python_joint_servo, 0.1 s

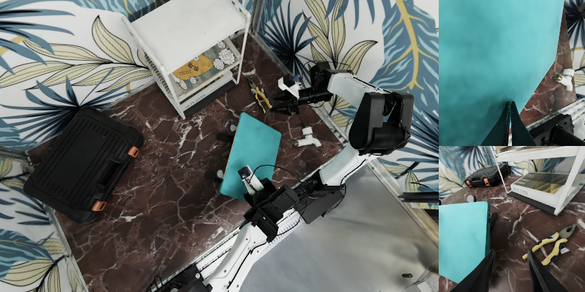R joints -34 108 67 -52 -63 -79, 346 -353 112, 47 76 -46, 75 -61 -24, 53. L joints -81 111 73 -20 -26 -76, 143 -141 76, 48 -41 -78, -7 -90 43, 0. Camera 177 24 814, 20 -16 -97, -56 -83 2
right.servo_j([-0.598, 1.887, 1.169, -0.916, -1.091, -1.376])
right.gripper.move(0.053)
left.servo_j([-1.417, 1.944, 1.273, -0.342, -0.451, -1.325])
left.gripper.move(0.000)

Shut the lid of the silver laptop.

left.servo_j([-1.307, 1.875, 1.140, -0.266, -0.388, -1.194])
